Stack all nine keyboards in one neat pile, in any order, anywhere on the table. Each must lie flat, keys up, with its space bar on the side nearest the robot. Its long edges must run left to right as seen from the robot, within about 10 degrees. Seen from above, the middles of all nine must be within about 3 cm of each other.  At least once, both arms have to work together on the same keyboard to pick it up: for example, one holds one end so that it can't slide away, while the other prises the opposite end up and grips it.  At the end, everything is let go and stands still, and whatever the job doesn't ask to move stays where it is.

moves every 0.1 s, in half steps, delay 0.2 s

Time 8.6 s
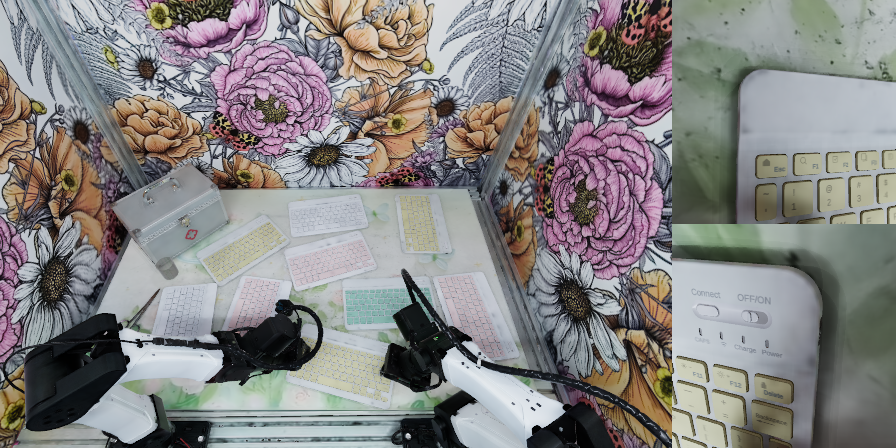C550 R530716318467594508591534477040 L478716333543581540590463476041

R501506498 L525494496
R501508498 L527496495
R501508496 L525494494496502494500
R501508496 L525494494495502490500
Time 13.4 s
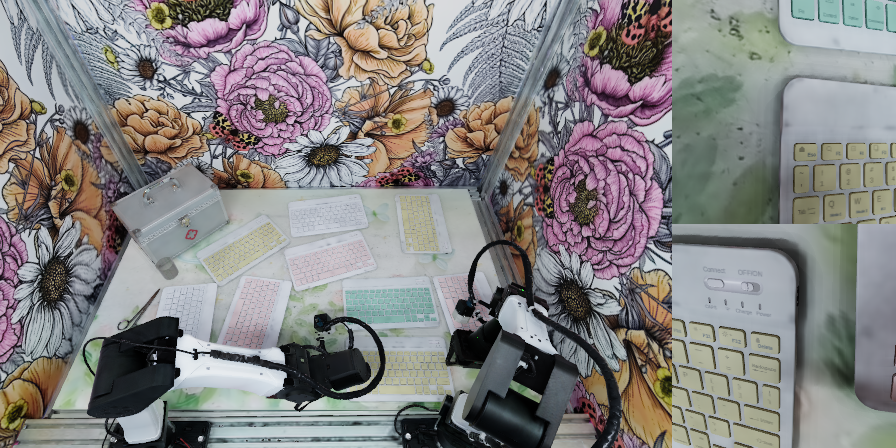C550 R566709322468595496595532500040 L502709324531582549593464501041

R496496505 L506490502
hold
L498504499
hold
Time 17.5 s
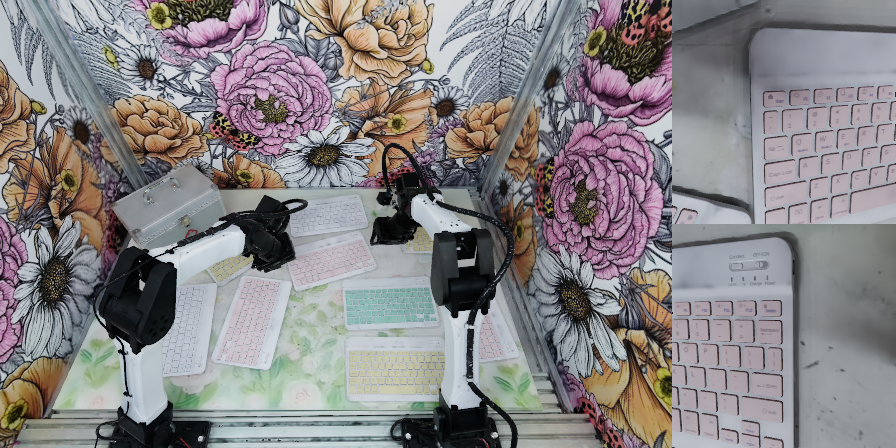C550 R526704409460589521590533530040 L464702390524592531589466530041

R484552503 L512558490489506496500
R487560502 L519564490491506497500
R487562502 L519564490491504497500
R485560501 L518562492491504497500
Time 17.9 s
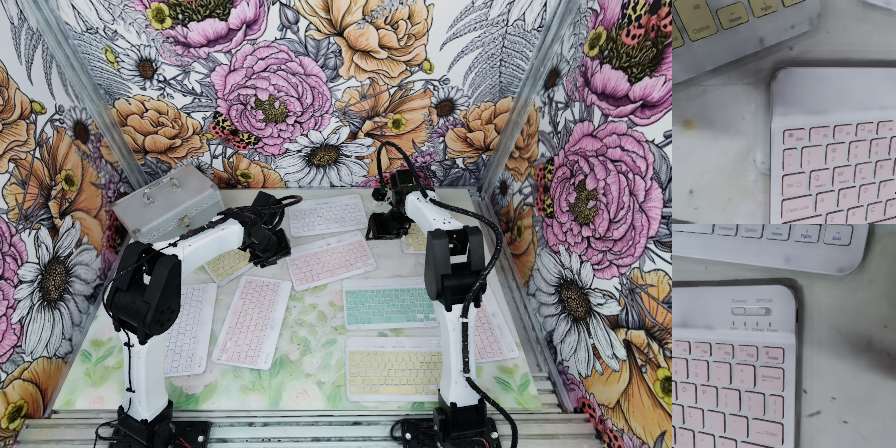C550 R525706411460589521589534530040 L461705392524593529589467531041

R484554503 L516558491493504495500
R484552503 L516554491493504495500
R486550503 L517554489493504495500
R486552503 L518552492493504495500
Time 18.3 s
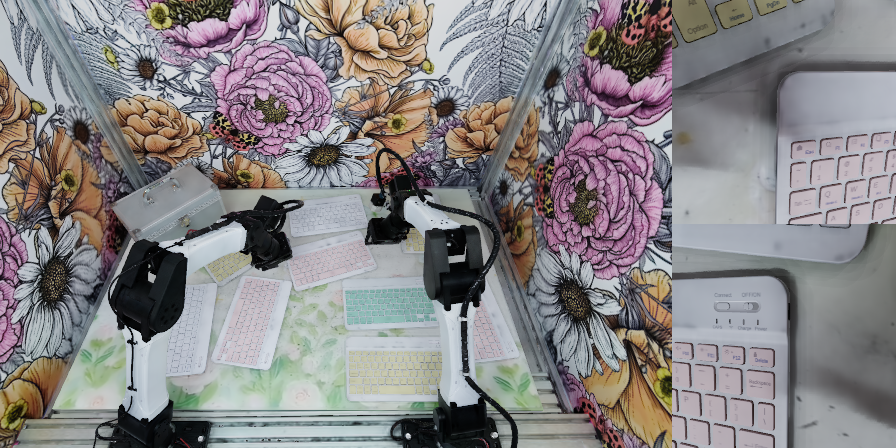C550 R524710411460589520589534530040 L461710393523593529589468531041

R487552502 L517554489492504497500
R487548502 L517552487491504497500
R487542500 L515548486491504497500
R487538500 L516542485491504497500
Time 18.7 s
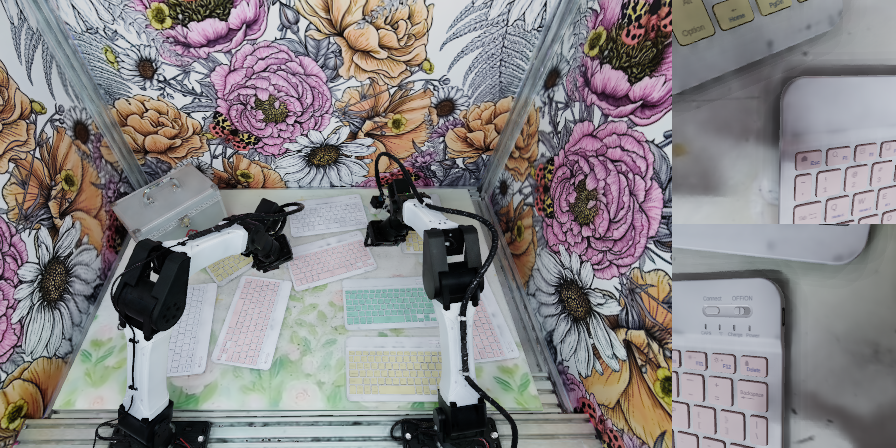C550 R524713411459589521589534530040 L462712393524593529589467531041

R487534500 L516538485492504497500
R488534498 L514538484492504497500
R488534498 L514538484492504497500
R492530497 L512534485492502497500
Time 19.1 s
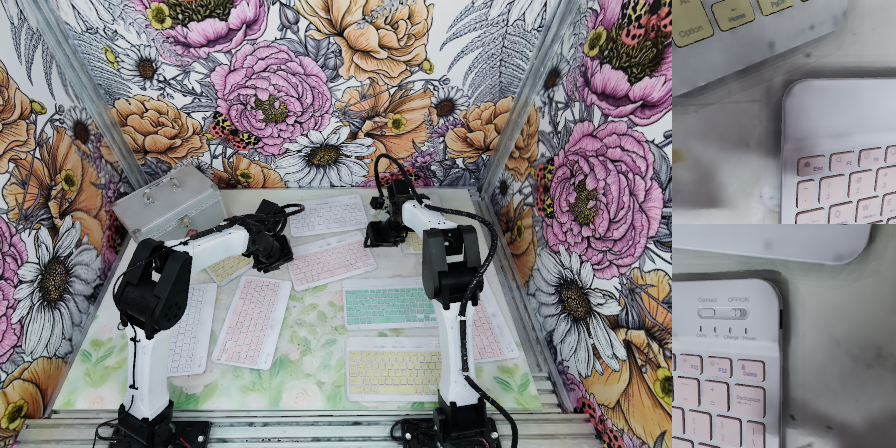C550 R524714411459589521589534530040 L462713393524593529589467531041

R496520501 L507520492494502498500
R499516497 L505506498
R499516496 L501506496
R503516492 L501506498
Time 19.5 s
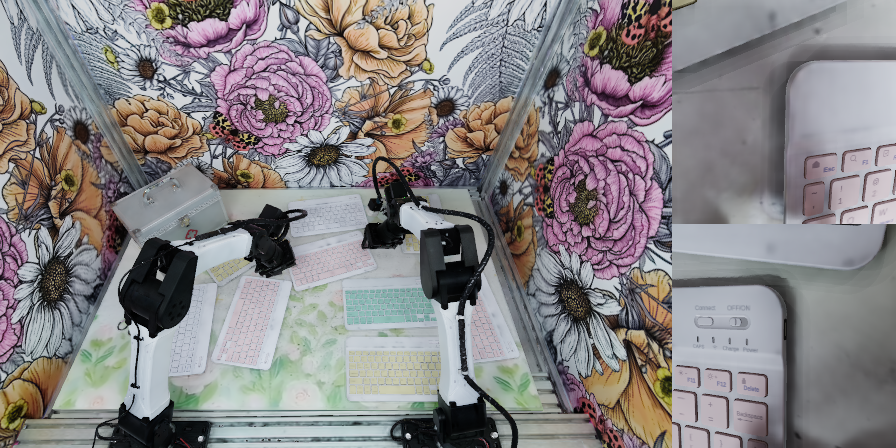C550 R522716412459588522589534530040 L463716392525593526589467530041

R503516492 L499506497
R503516492 L499506497
R503516492 L499506497
R503514492 L499506497
R503514492 L499506497
R503514492 L499506497
R503514492 L499506497
R503514492 L499504497
R499508491 L503504499
R494502492 L506502500
R494500492 L506502500
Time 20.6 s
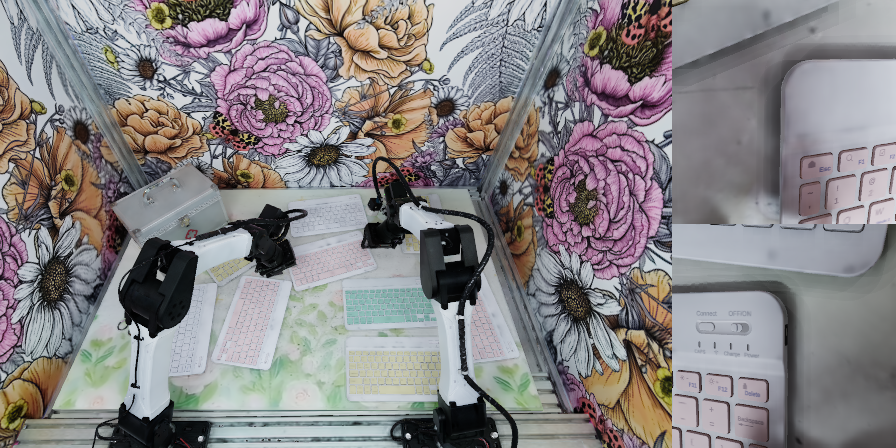C550 R522716412459588522589534530040 L464716392526593526589467530041

R491502490 L507502498
R487502489 L507502498
R485502488 L509502499
R485502488 L511502500497498501500
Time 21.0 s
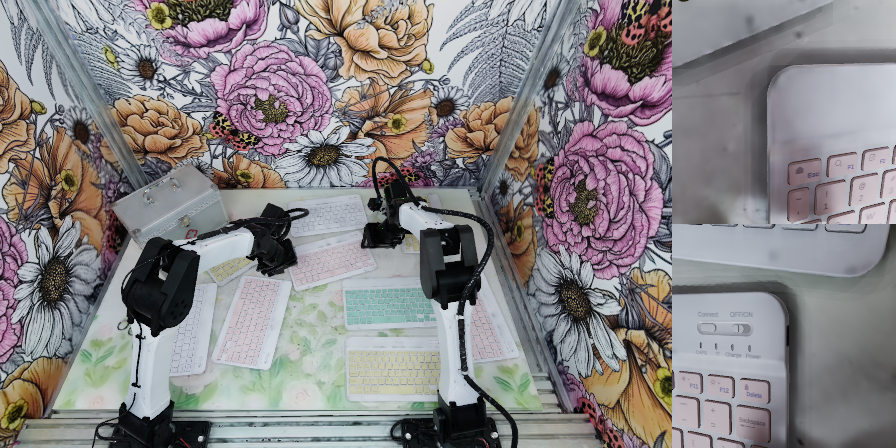C550 R522716412458588522589534530040 L465716393526593526589466530041

R487502489 L511502498
R487502489 L511502498
R491502488 L506502496
R493502489 L501502496
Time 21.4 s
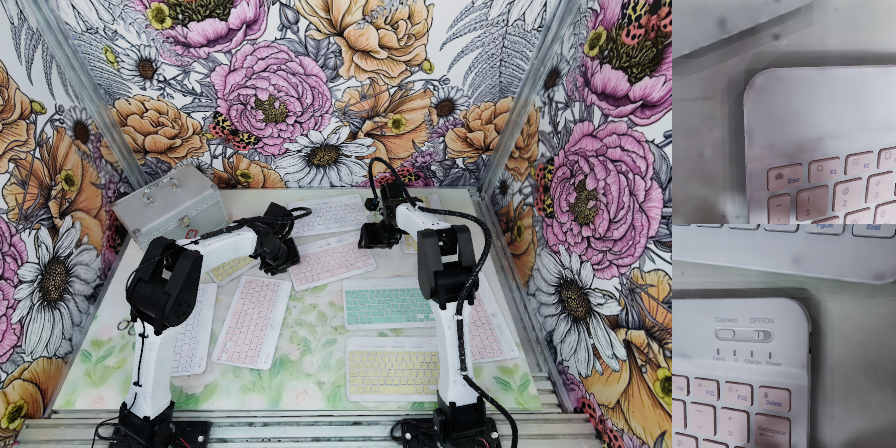C550 R519716412458588522589534530040 L467716394527593526589466530041

R498502489495500496500 L498502495
R500502489495500496500 L498502495
R498502489495500496500 L498502495
R500502489495500496500 L498502495
R498502489495500496500 L498502495
R498502489495500496500 L498502495
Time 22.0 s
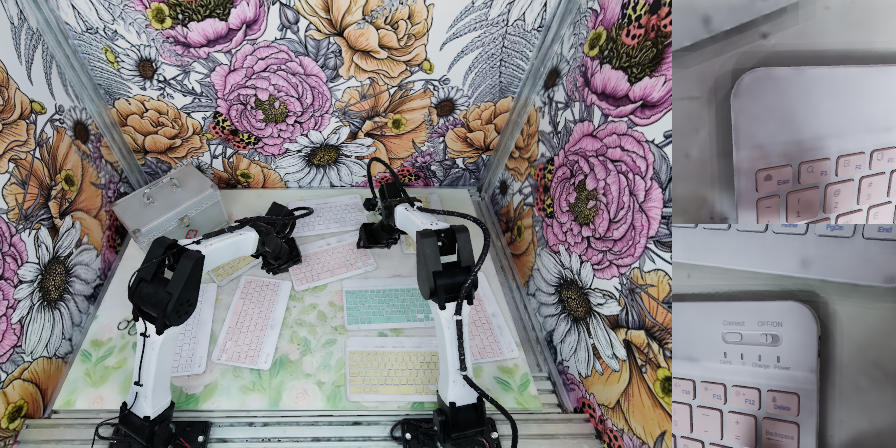C550 R519716412458588522589534530040 L468716394527593526589466530041

R498502489495500496500 L499502496
R500502489495500496500 L499502496
R500502489495500496500
R498502489495500496500
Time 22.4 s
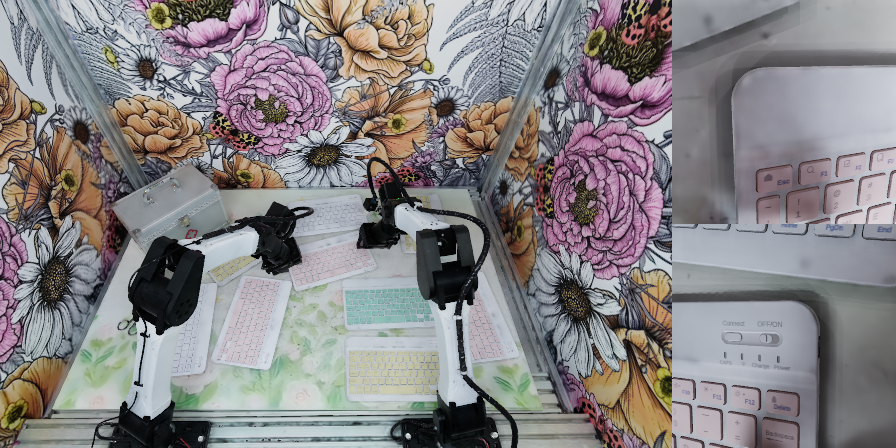C550 R519716412458588522589535530040 L468716394526593526589466531041

R498502489495500496500
R498502489495500496500
R500502489495500496500
R498502489495500496500
R498502489495500496500
R500502489495500496500
R494502487495498496500 L503502499
R490504488495498496500 L506504500
R488504487495498496500 L510502501
R486504485 L511502504501498498500
R486504485494498498500 L513500505
R485504482493498502500 L514500507504500495500
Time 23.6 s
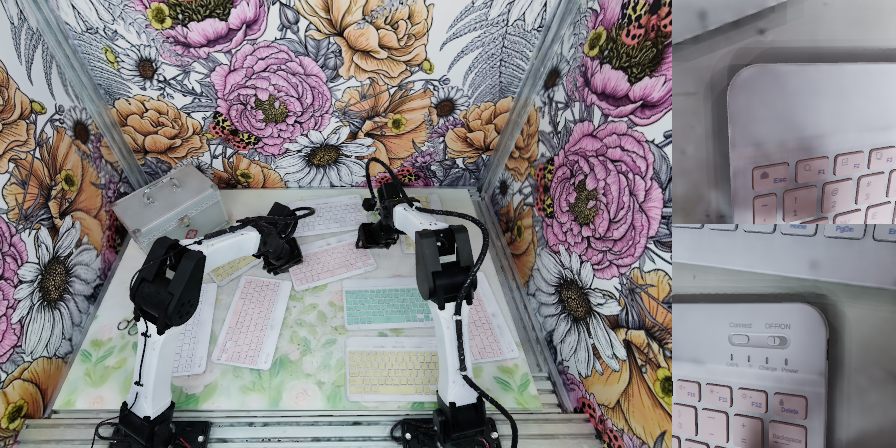C550 R518716412459588522589534530040 L468716394525593526589467531041

R482502479492496504500 L518496509505502491500
R476500477492494506500 L524494509506504489500
R472494477492494506500 L529484513508504488500
R468486478493492508500 L533472516509506486500
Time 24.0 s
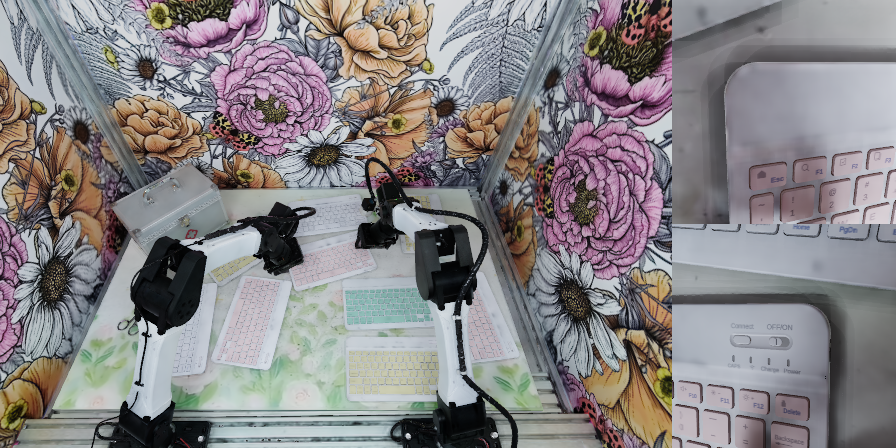C550 R518716412459588522589534530039 L468716394525593526589467532041

R462472476494492511500 L539458520512506483500
R456458476493490513500 L547442523516508480500
R451436472493488514500 L549418522516508478500
R447414470493488514500 L553394523514508478500
R454406462498490516500 L567382515520510473500
R464400459506492519500 L580374514526510469500
R464406464510492520500 L580382520531510467500
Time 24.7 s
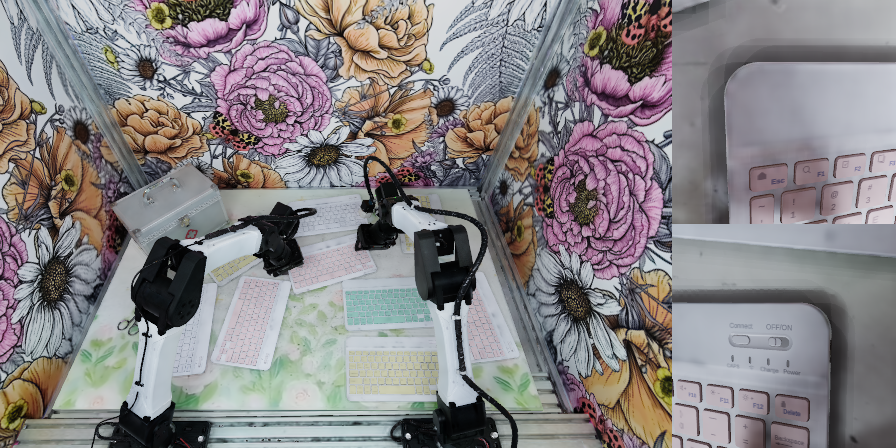C550 R517715409460590517589535529039 L468715391522595521590472533041

R461400478513492522500 L576382531534510465500
R455400496515492522500 L570380546538508465500
R453404502515492522500 L568380554539506463500
R453404502515492522500 L568380554539506463500
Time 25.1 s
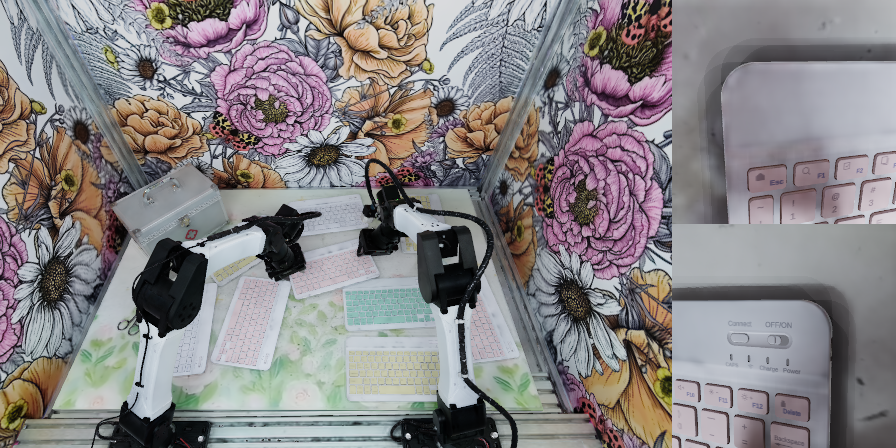C550 R519715404461591514590535527040 L470716386521596517591474533041

R453404502515492522500 L567380556539506463500
R453410502515492522500 L567384556538508465500
R471420475512494521500 L578392532536510466500
R487432447508496520500 L590398511536512466500
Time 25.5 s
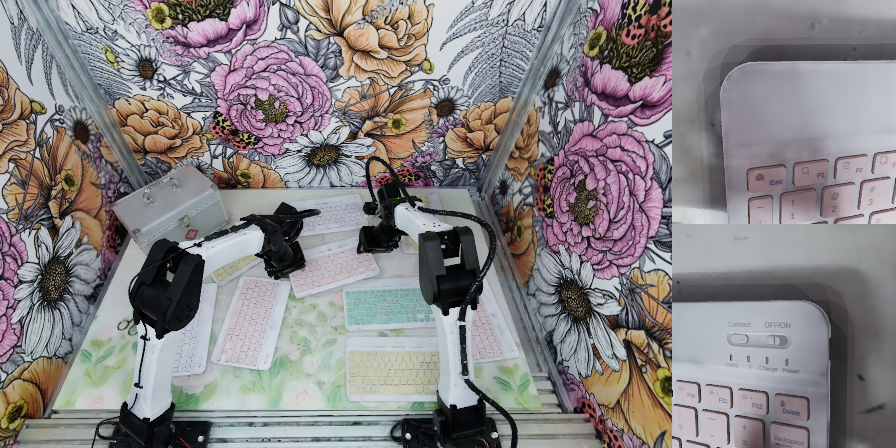C550 R519710405460590518590534528040 L470712386523596519590472533041

R491438437503496520500 L592402503533514467500
R495440432504498518500 L597402496534512465500
R500444436506498519500 L592406499533510467500
R503454427504498518500 L590414498533510467500
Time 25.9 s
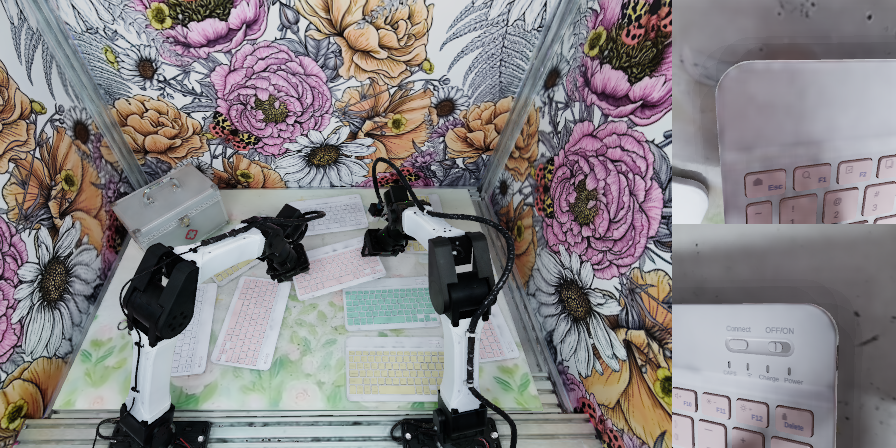C550 R523706397460589521590535526040 L475708380525595518591471529041

R507458428504498518500 L594414498533510467500
R507460428506500519500 L596414498536510466500
R510464425506500519500 L596414498536510466500
R495466447506496519500 L585414518536506466500
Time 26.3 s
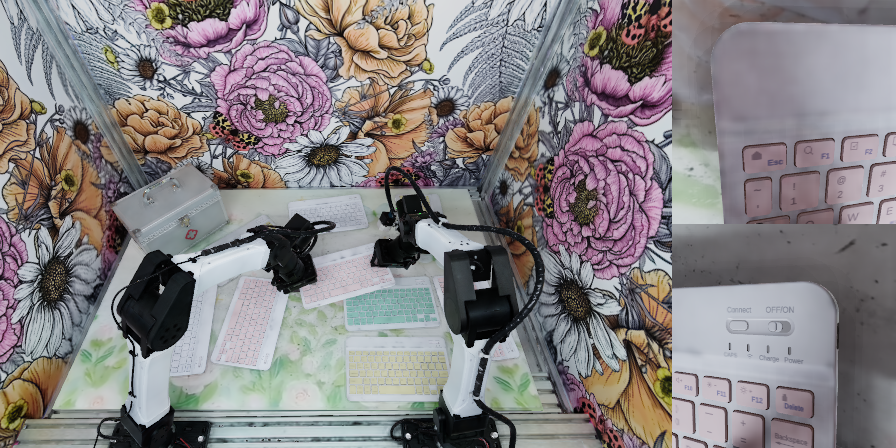C550 R529704385461589522591535522040 L480707369526595515592471526041

R497468450506496519500 L584416520536506464500
R499474444506496519500 L588420517536506464500
R509478422504498518500 L596424500536508464500
R503476437503496516500 L591420513536506464500
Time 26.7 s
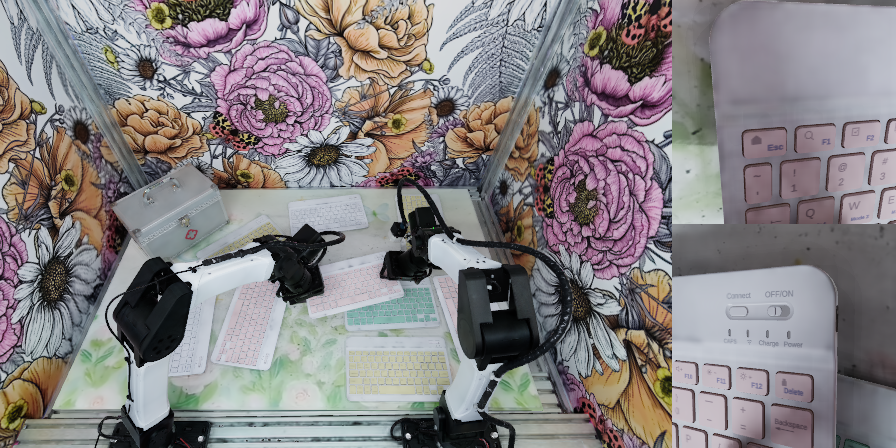C550 R534704375461589524592535518040 L485706361527595514593471523041

R502476441505494517500 L590422515535506462500
R503482437505494517500 L591424513535504462500
R511488421502494518500 L597428501533506461500
R503486433502492518500 L591426512532506463500
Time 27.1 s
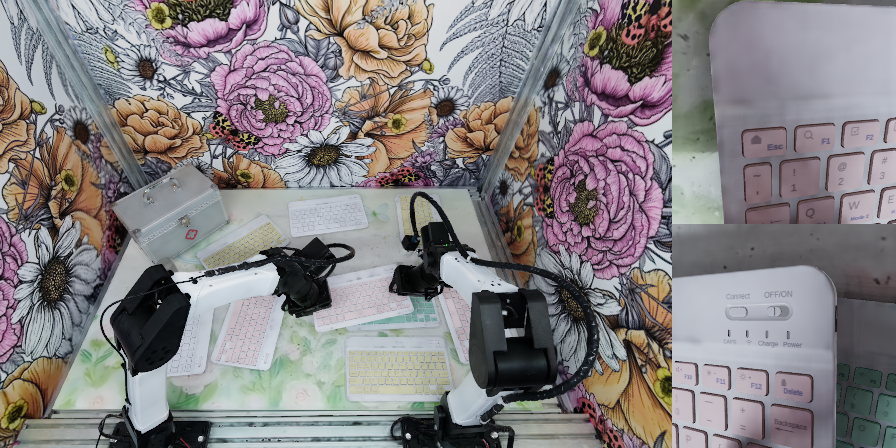C550 R539704365463589525593535514040 L490707353528595514594470519041

R503486433502492518500 L591424513532504463500
R503488427502494518500 L592426510532504463500
R508492412500494519500 L598430499531506462500
R500490430500492517500 L590428511531504462500
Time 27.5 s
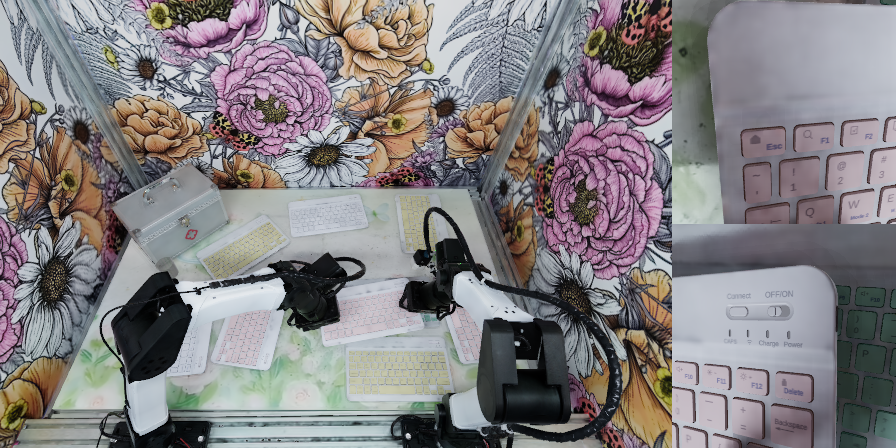C550 R545705355463589527593535511040 L495708345528595513594470515041

R498492429498492518500 L590428511529502460500
R498494423500492519500 L591428507529502460500
R500494422500494519500 L593428506529504461500
R501494413497496520500 L597428496527504461500
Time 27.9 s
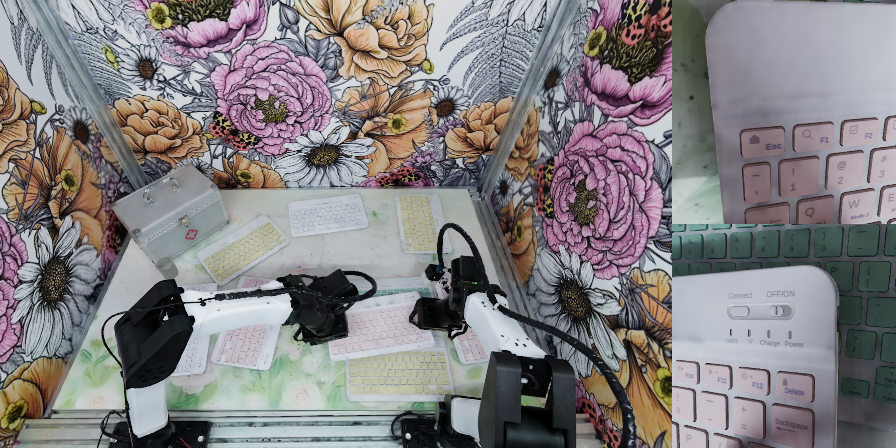C550 R550706345464589528593535509040 L500709337529595512595470511041

R502494411497496520500 L598430493525504460500
R491494429497494520500 L590430509525502460500
R488492432498494518500 L588432510522502461500
R487492436498494518500 L588432510522502461500
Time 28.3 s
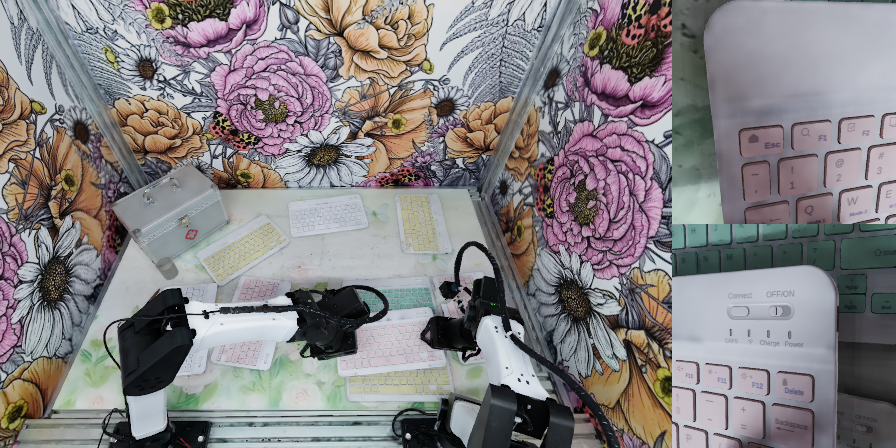C550 R555706334464589530593536505040 L505708328530595511595469506041

R494494434498500518500 L593430508522502461500
R496494441500502517500 L595430507523502459500
R491510459499502515500 L582458521522500463500
R485526471499500515500 L566486534520498469500
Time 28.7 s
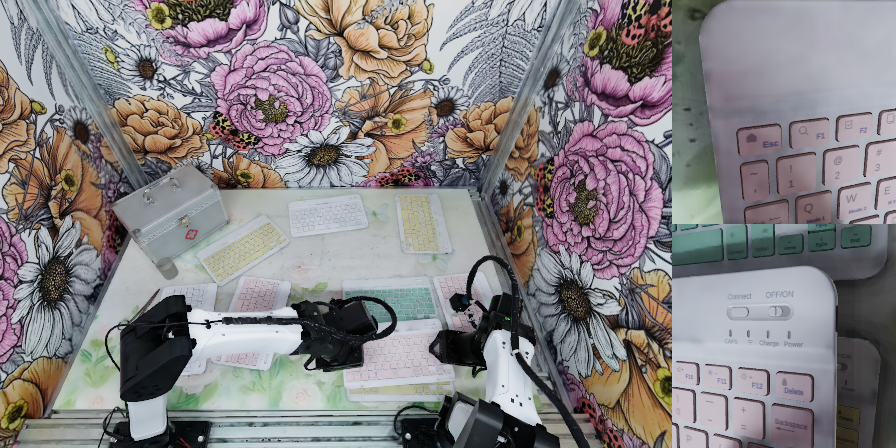C550 R559706328465588532593537502040 L508708322532594511595467502041

R478522479497498514500 L558488544519496471500
R489518490500498506500 L547494547519496477500
R501512498503498499500 L534492546517494483500
R499508496 L533488546517494483500
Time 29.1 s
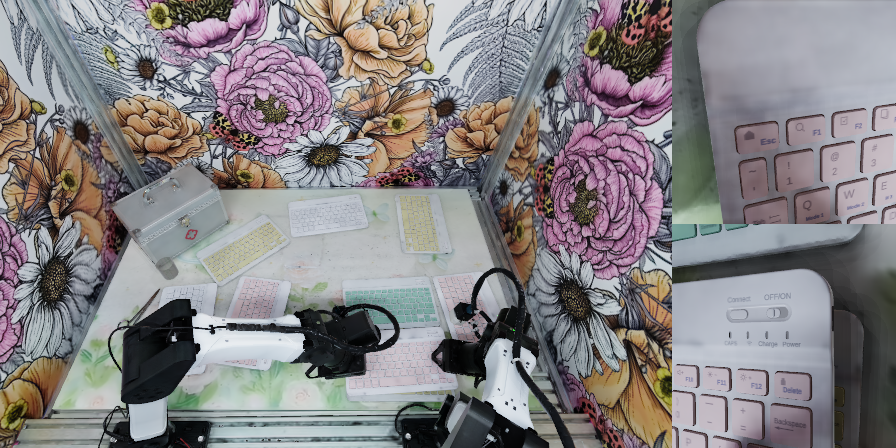C550 R559710326465588533593537501040 L509711320532594511594467502041

R500510494 L529492542516494485500
R502510494 L526494541515494486500
R505512493501498498500 L521498542515494488500
R506510494 L516498540515494493500
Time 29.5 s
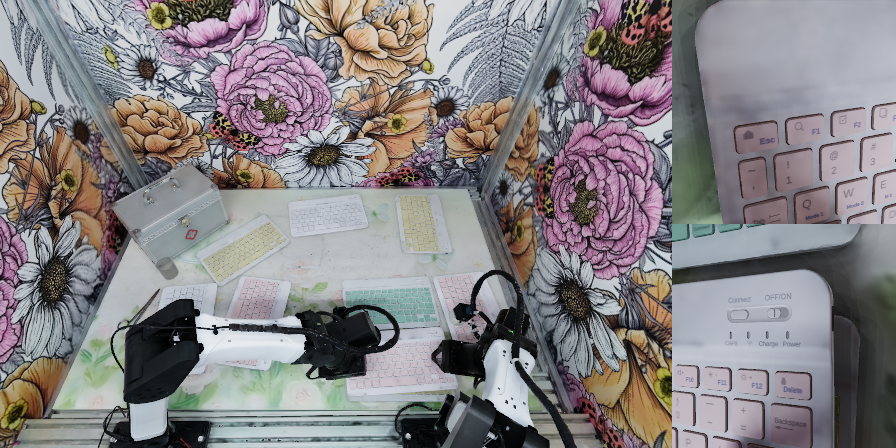C550 R559711327465587533593537501040 L509712320532594511594467502041

R508508494499500496500 L511502540515494495500
R511506493498500493500 L505504538514494497500
R513506492498500493500 L503504539513494498500
R518504492498500493500 L497502537513494498500
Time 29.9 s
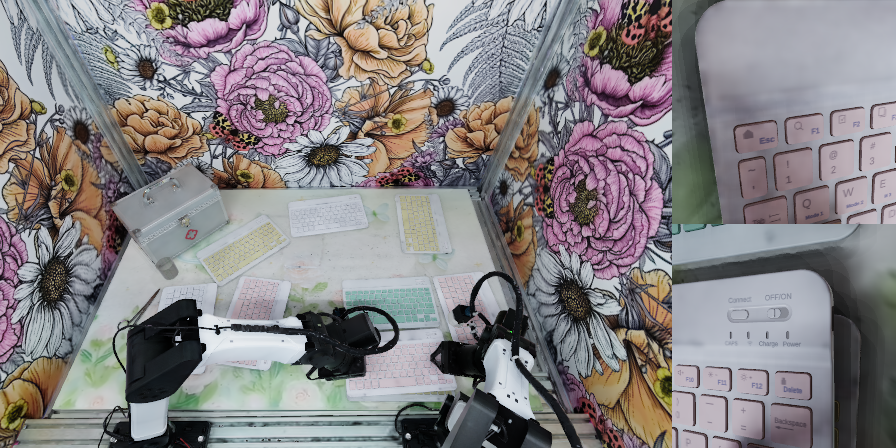C550 R559713327464587533593538501040 L509713320532594511595468502041

R522502491498500493500 L491502537513494498500
R526500492498500493500 L487500538513494498500
R527498495499500491500 L480498538513494500500
R525496496499498491500 L485492537513494500500
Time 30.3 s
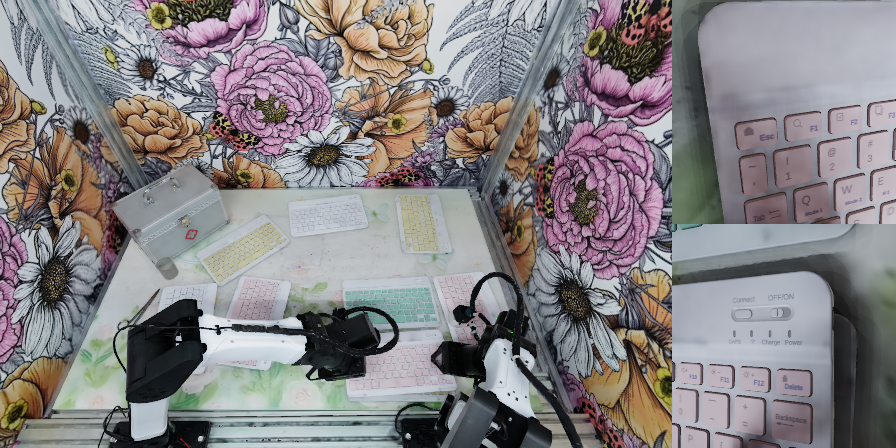C550 R560713326464588532593537501040 L508714320532594511595468502041

R522492499501498492500 L487490536513494500500
R522492499501500492500 L487488536513494500500
R521492501501502492500 L488488534513494500500
R521492501501502492500 L488488534513494500500
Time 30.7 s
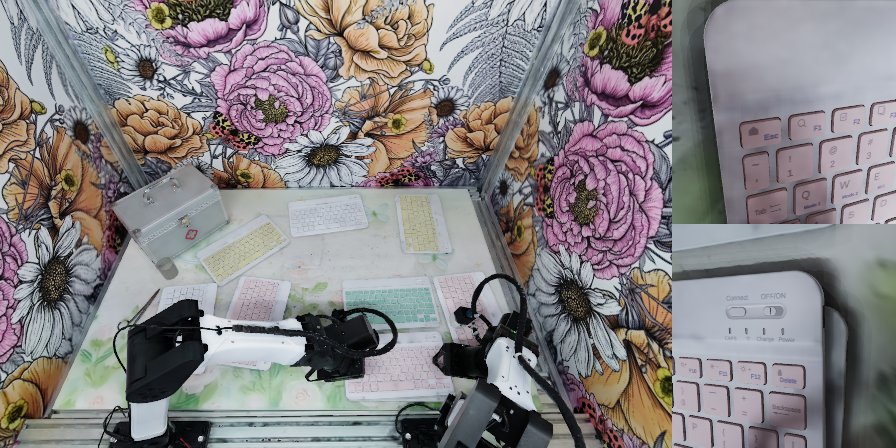C550 R561714326464588532593537502040 L508715320532594511595468502041

R521492501501502492500 L487488536513494500500
R518492502501500492500 L486488533513494500500
R513496500500500494500 L489490526511496500500
R507500498 L495496513506498500500
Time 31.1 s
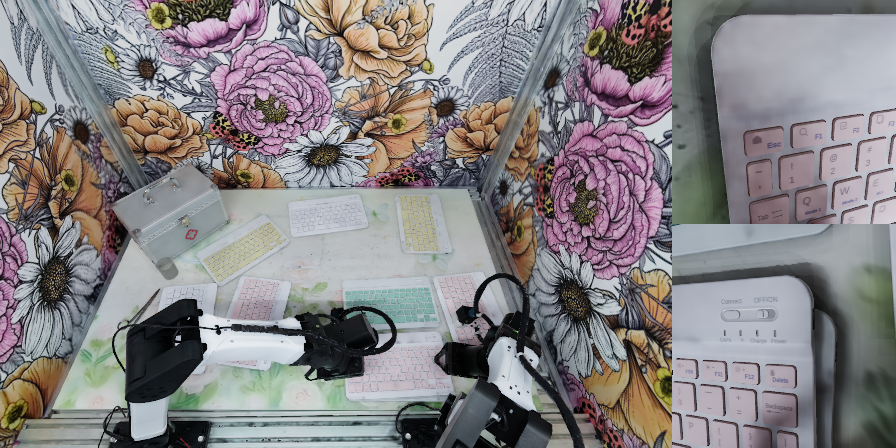C550 R562713326466588533593536502040 L507714323532594514595467503041

R503502497 L499500504
hold
hold
hold
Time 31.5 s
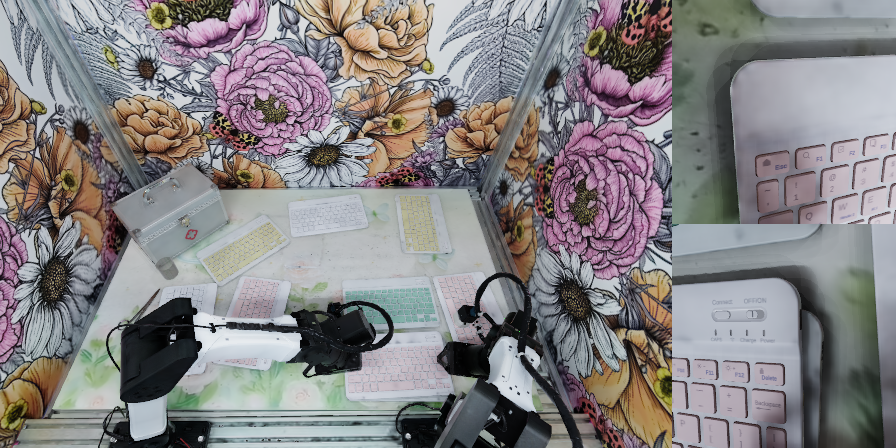C550 R563713326467589533594534502040 L507713325532593517594467502041

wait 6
R498486499 L501488498
R498472499 L501474498
R500452500 L501454498
R501436503 L503430499
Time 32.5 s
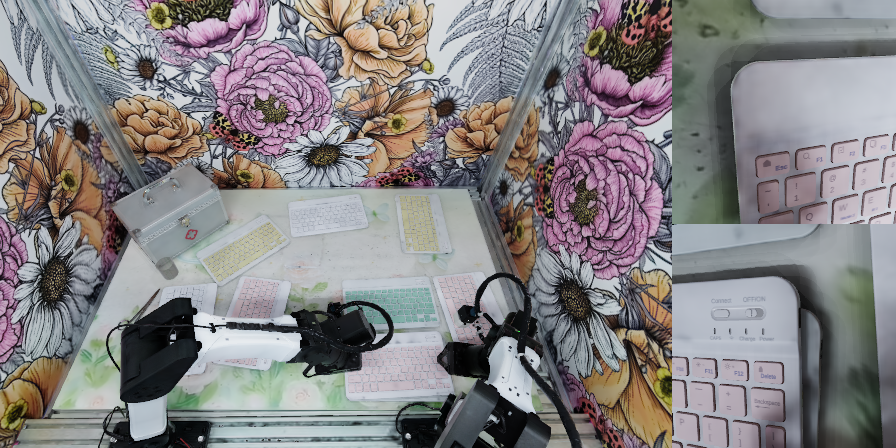C550 R563712326467589532594534502040 L506713324531594517595468503041

R489450517499500502500 L506434502
R476472532501498504500 L504452499
R461488550502496505500 L499478497
R460490571505500504500 L497490497
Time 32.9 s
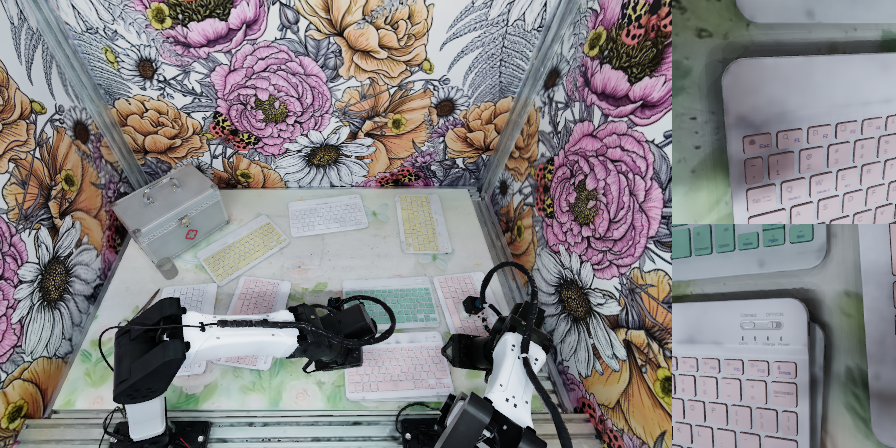C550 R562704328467588533594533504040 L507705325533593517594467502041

R470488578509504503500 L500490500
R474486591512508502500 L503488499
R474484597515508501500 L504488501
R467482605517506500500 L506490502
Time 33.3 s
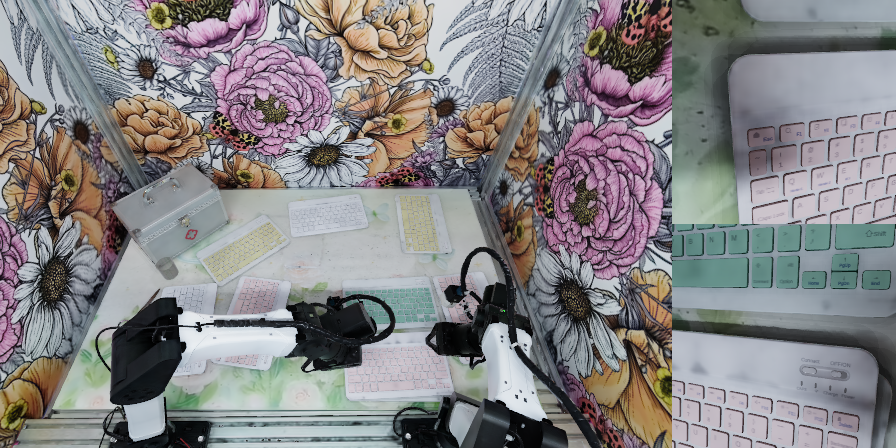C550 R555704336463588531593536508040 L506706324531594517595468503041

R482480585515508499500 L504494501
R482482585517508500500 L503496499
R477482589516506502500
R464484602516500502500
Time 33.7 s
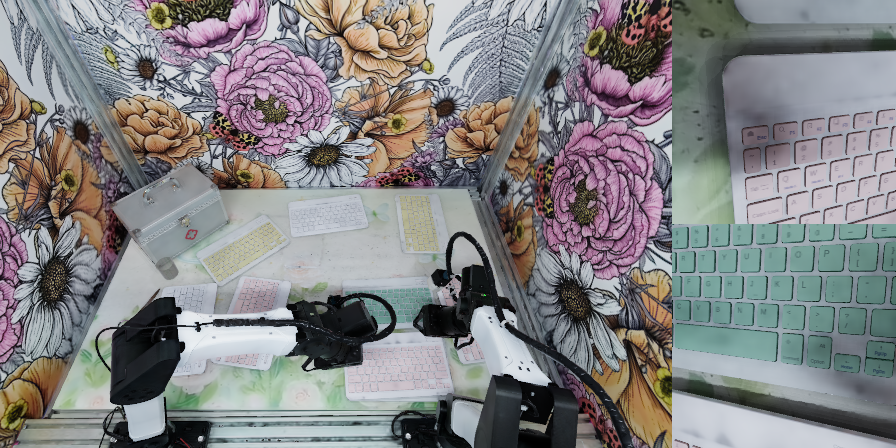C550 R550703346463586534593536509040 L507705324531594517595468502041

R474484584516502502500
R475482587519502500500
R470482589519502500500
R459482602519500500500
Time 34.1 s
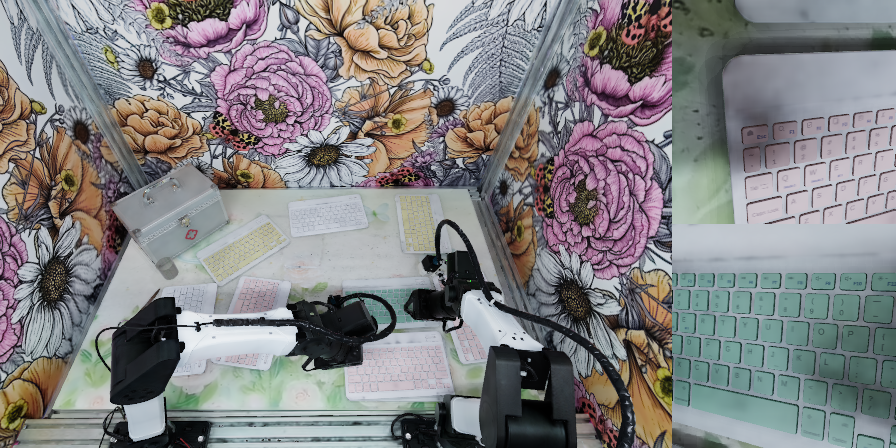C550 R545703356461585537592537512040 L507704324531594517595468502041

R470482583516502502500
R472482584518502502500
R468482588518502502500
R457484602518498502500
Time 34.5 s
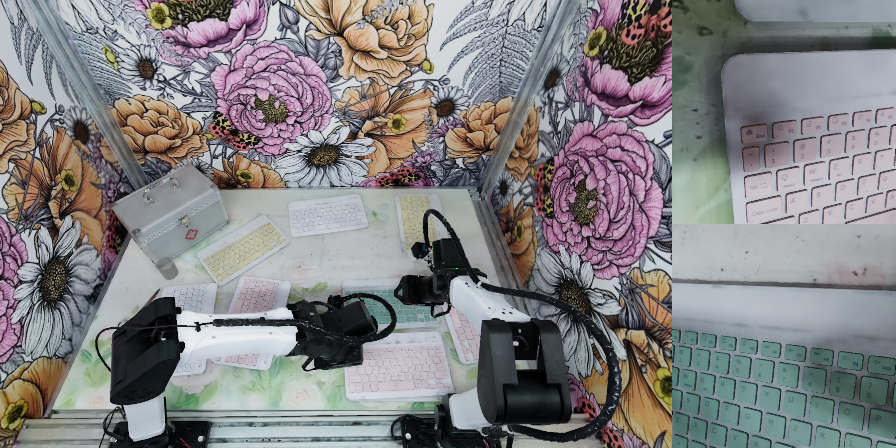C550 R540703366460583539592537515040 L507704324531594516595468502041

R467484581516500502500
R467484581516500502500
R463484585516500502500
R454486598518498502500
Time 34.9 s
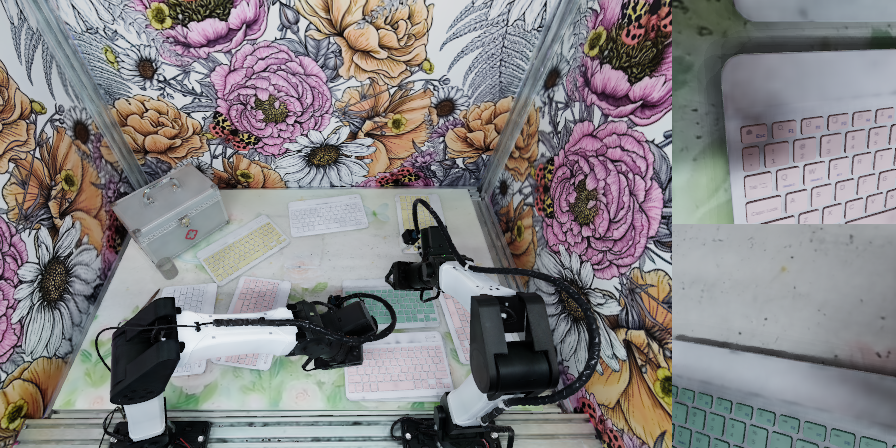C550 R535702376459581542591537518040 L507704324531593516595468502041

R465488579516500502500
R465488579516500502500
R461488584516500502500
R452488600518498502500
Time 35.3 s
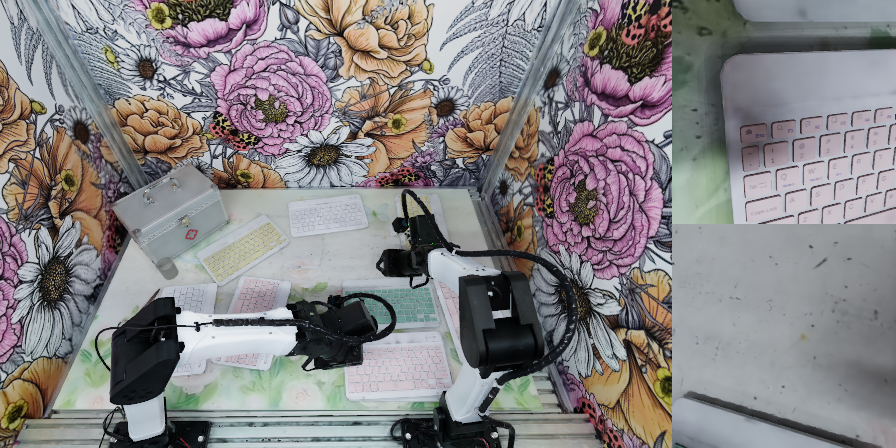C550 R530702387458579544591536521040 L507704324532593517595468502041

R462490576516498504500
R462490576516498504500
R460490581516498504500
R449492596518498504500
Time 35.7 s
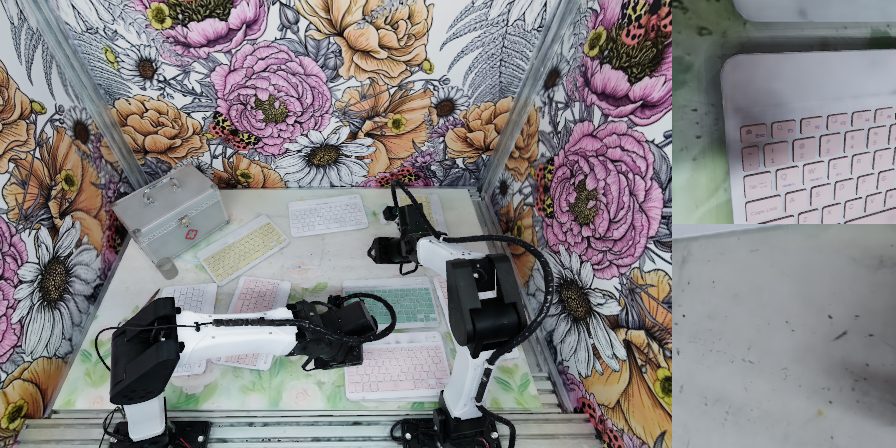C550 R525702397457577547590536524040 L507704324532593517595468502041

R458494574516498504500
R460494571516498504500
R457494578516498504500
R449494596518498504500
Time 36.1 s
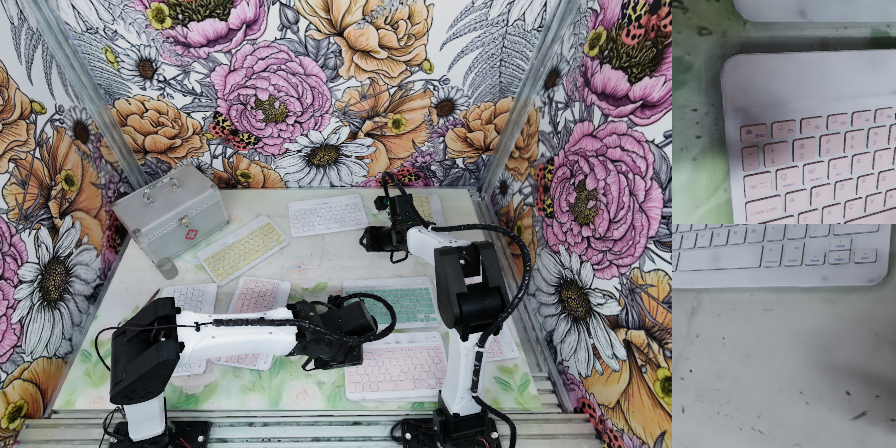C550 R520703407455575549589536528040 L507704324532593517595468502041

R457496572514498503500
R459500568514498503500
R457500574514498503500
R453500585514498503500
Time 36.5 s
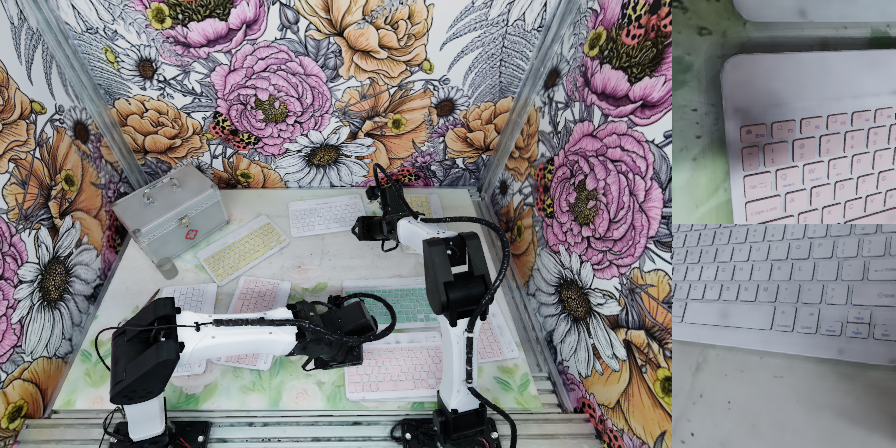C550 R514703418453572551588536531040 L507704324532593517595468502041

R449508582512498502500
R454512569509498503500
R459514560508498503500
R469514544506498502500
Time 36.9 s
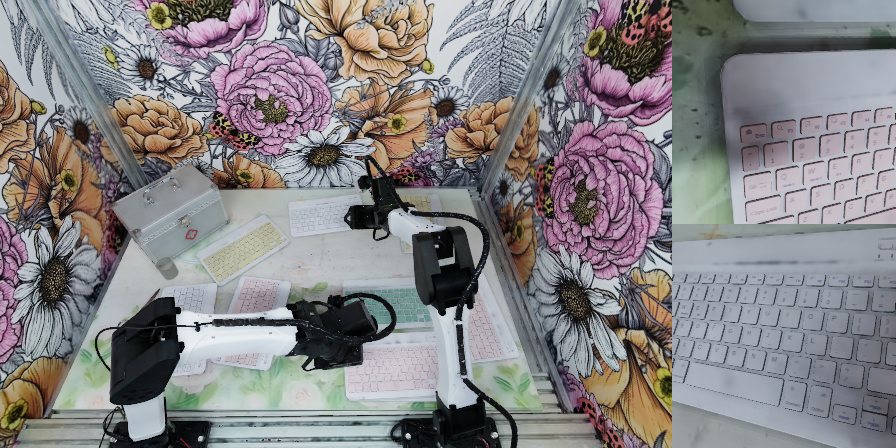C550 R508702431451568555587534535040 L507704324532593517595468502041

R472512537
R471512532506498502500
R472512530
R472514526
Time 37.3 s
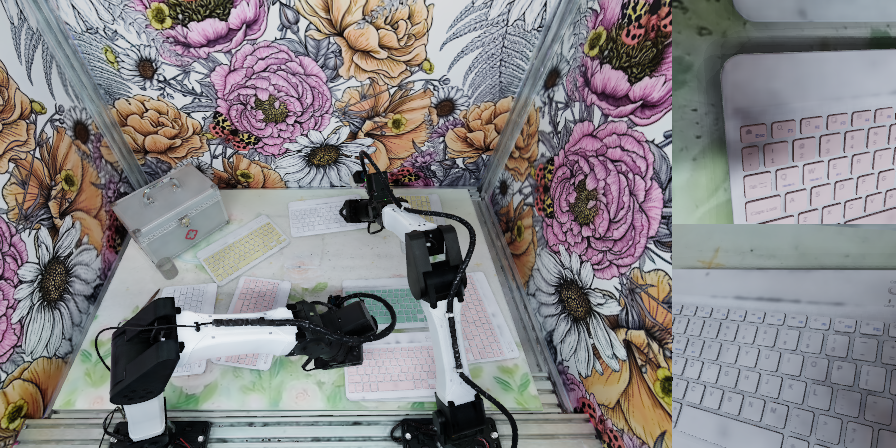C550 R505703437450566556587534537040 L507704324532593517595468502041

R475514523
R475512523
R475512521504498501500
R475512521
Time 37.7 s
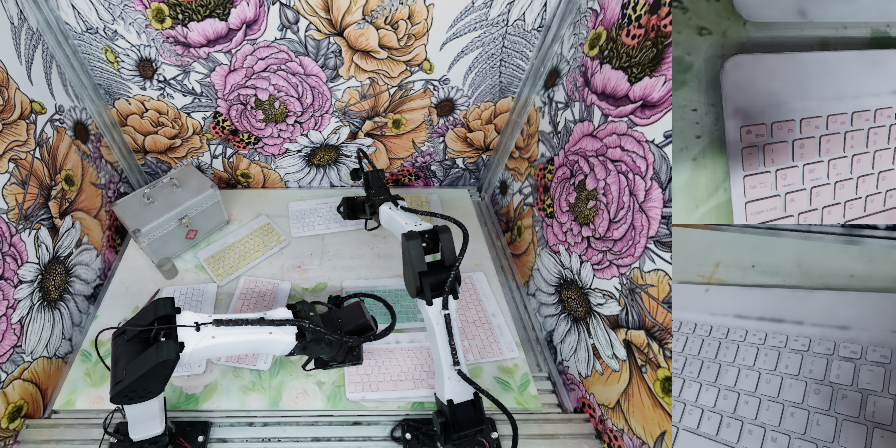C550 R504704440450566556586534537040 L507704324532593517595468502041

R479514516
R481512512
R482512508
R483510507
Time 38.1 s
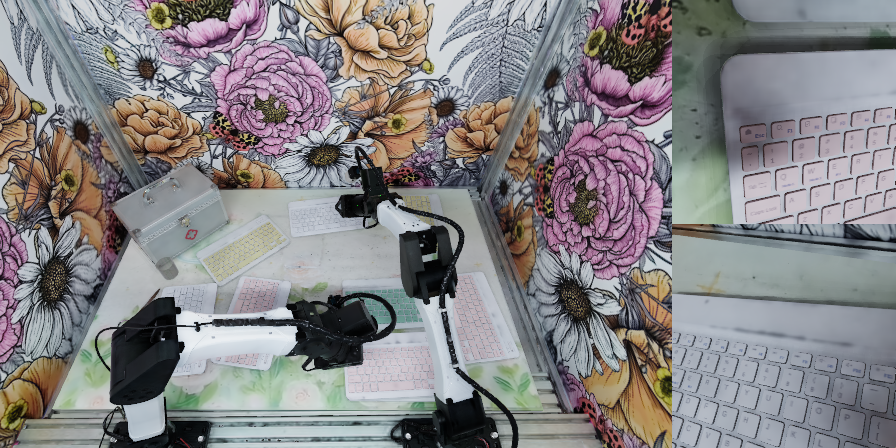C550 R503704441449565556586534538040 L507704324532593517595468502041

R482510508
R483510507
R485508507
R491502507
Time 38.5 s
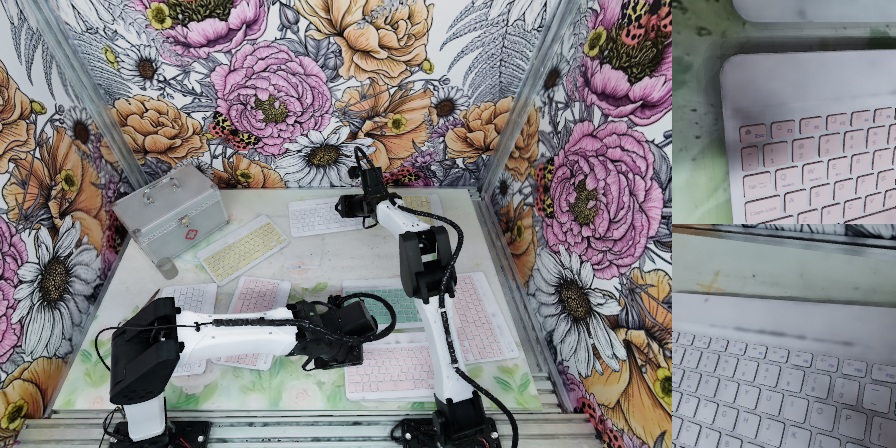C550 R502705442449566556586534538040 L507704324532593517595468502041

R497494509506502502500
R503490510506502502500
R504492508
R503496503
